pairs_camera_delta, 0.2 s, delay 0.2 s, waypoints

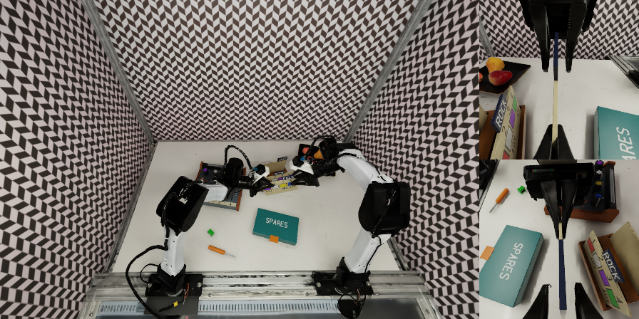R 221 86 843, -77 42 48, -1 -76 65, 24. L 133 107 866, 98 10 16, 3 77 -64, 4. Camera 879, 0 -64 -77

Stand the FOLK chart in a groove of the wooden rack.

R: position x=+41 y=-24 z=-27 rotation rx=+0.6 ry=+0.1 rz=+0.0 grip=+1 | L: position x=-13 y=-5 z=-4 rotation rx=+0.5 ry=+0.6 rz=-0.6 grip=-4
